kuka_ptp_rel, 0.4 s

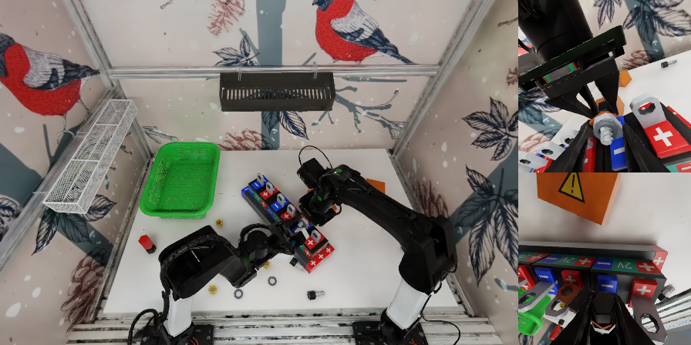R joints 34 102 91 -68 -2 87, 311 -98 143, 13 12 -98, -80 -58 -17, 26. L joints -51 109 33 76 3 34, 287 -66 142, 59 -81 -2, -68 -49 -55, 42. Camera -111 72 887, 64 -1 -77, -2 -100 0

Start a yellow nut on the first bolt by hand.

R: PTP_REL {A1 0.04, A2 -0.07, A3 -0.03, A4 -0.03, A5 0.01, A6 0.04}
R: GRIP(0.0)
L: PTP_REL {A1 0.68, A2 -7.88, A3 -8.08, A4 -3.87, A5 0.50, A6 -3.58}
L: GRIP(41.8)
